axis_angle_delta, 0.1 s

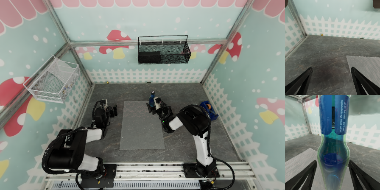R 446 -31 91, 85 52 -5, 52 -85 0, 76. L 396 297 105, 95 3 -31, 4 -100 5, 93. Camera -58 45 796, 63 0 -77, -1 -100 0

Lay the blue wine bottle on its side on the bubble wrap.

right position: 0.1 0.0 -1.4; rotation: -0.60 0.79 -0.14 2.8; gripper: 6.7
